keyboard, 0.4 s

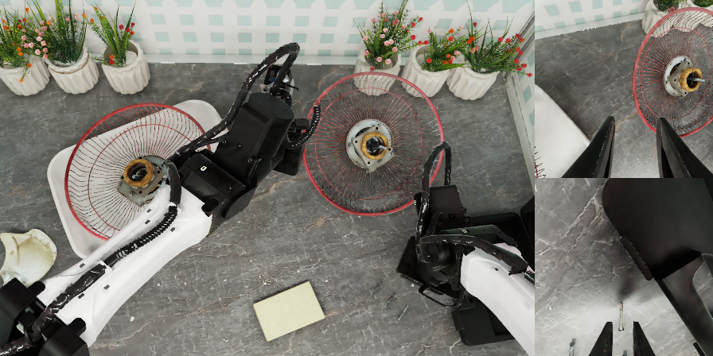R 288 835 217, 9 99 13, 89 -2 -45, 18. L 44 661 404, 36 59 72, 92 -12 -37, 32. Camera 867, 2 90 43, 100 -2 0

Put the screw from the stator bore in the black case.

R> f9 x1
